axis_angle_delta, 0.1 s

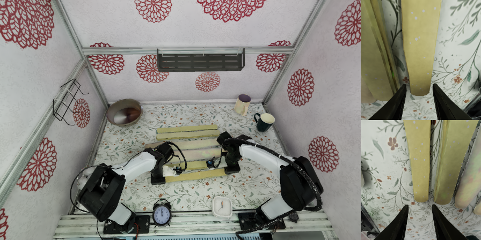R 231 -182 58, -1 -1 -100, 100 7 -1, 46. L 198 169 28, 1 0 -100, -100 -9 -1, 47. Camera -119 70 892, 63 -2 -77, -3 -100 0

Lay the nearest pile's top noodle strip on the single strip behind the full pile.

right position: 0.0 0.0 0.0; rotation: 0.17 -0.78 0.60 0.1; gripper: 4.7
left position: 0.0 0.2 -0.5; rotation: 0.70 0.61 -0.37 1.3; gripper: 4.7
